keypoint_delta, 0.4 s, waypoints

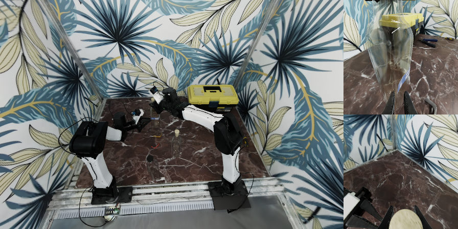R -118 582 559, -74 41 53, 58 0 82, 27. L -152 694 515, 85 18 49, 50 -2 -87, 13. Camera 813, 0 78 63, 100 0 0

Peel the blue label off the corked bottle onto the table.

R500500500516500522485500478 L508499507496498506500497498
